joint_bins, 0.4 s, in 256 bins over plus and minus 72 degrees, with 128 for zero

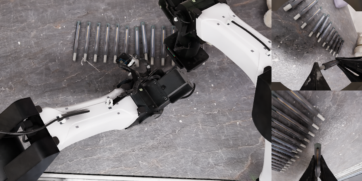R joints 28 120 95 -66 0 83, 349 -116 77, -2 1 -100, -82 -57 1, 13. L joints -58 113 73 -23 -26 -93, 299 -44 71, 59 -12 -80, 50 -72 48, 0. Camera 6 13 838, 33 -1 -94, -2 -100 0

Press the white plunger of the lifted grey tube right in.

121 133 135 125 128 100 0 145 96 108 120 135 164 0
